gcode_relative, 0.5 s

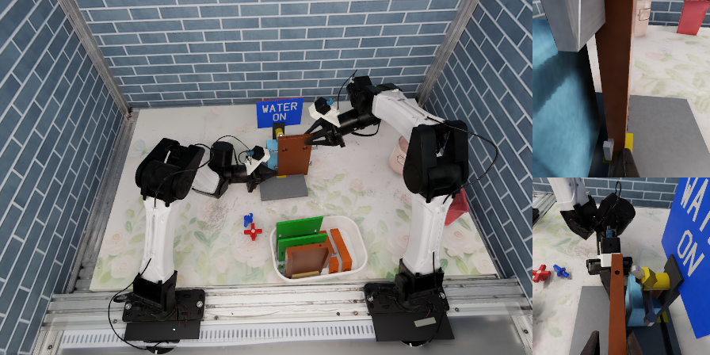R 400 -88 188, -6 90 -44, 100 8 3, 20. L 389 13 38, 18 -95 -26, -98 -19 1, 0. Camera -179 35 836, 57 0 -82, -3 -100 -2

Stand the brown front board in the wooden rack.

T1 G91 G1 X1.7 Y-13.2 Z0.4 A-0.1 B-0.6 C0.3 S19.2
T2 G91 G1 X0.6 Y-14.1 Z0.3
